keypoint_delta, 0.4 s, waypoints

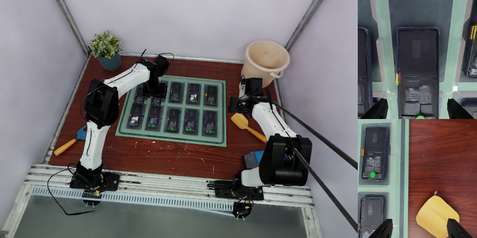R 288 762 488, 2 87 50, 99 4 -11, 62. L -102 811 577, 2 99 15, 99 0 -10, 67. Camera 872, 2 88 48, 100 -2 0

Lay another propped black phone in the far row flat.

R502492507509493512500491513 L500498500504500500495500501
